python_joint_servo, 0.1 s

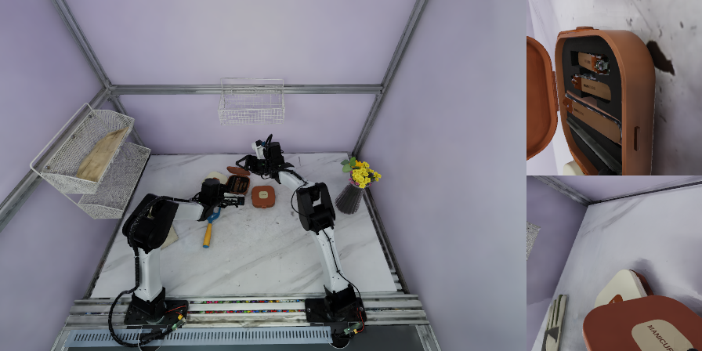R joints 20 140 113 -2 -42 36, 560 29 124, 37 86 -36, 38 -49 -78, 68. L joints -22 119 61 25 0 86, 489 101 29, 77 -32 -56, -54 14 -83, 0. Camera -119 -56 883, 63 -1 -78, -1 -100 0
right.servo_j([0.358, 2.438, 1.969, -0.030, -0.742, 0.632])
right.gripper.move(0.068)
left.servo_j([-0.389, 2.081, 1.061, 0.432, 0.001, 1.497])
left.gripper.move(0.000)

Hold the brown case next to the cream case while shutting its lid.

right.servo_j([0.391, 2.325, 1.818, -0.007, -0.682, 0.609])
left.servo_j([-0.390, 2.077, 1.059, 0.400, -0.001, 1.498])
